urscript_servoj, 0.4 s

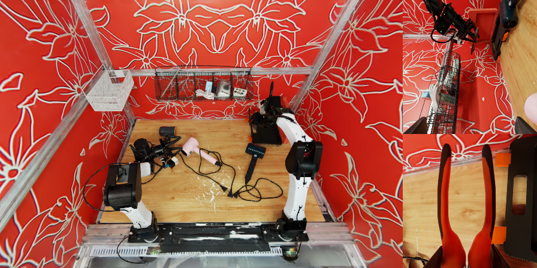R joints 2 123 115 -46 -18 14, 550 -243 177, 56 31 -77, -1 -93 -38, 42. L joints 6 96 38 58 72 89, 368 185 210, 42 -91 -1, -1 0 -100, 85. Camera -137 68 877, 65 0 -76, -1 -100 -1
servoj([0.0300, 2.1505, 2.0065, -0.8034, -0.3110, 0.2461]) # right
rq_move(143) # right
servoj([0.1095, 1.6741, 0.6574, 1.0061, 1.2628, 1.5556]) # left
rq_move(31) # left

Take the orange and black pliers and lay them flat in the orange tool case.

servoj([-0.0124, 2.2978, 2.2247, -0.9396, -0.1544, 0.1248]) # right
rq_move(255) # right
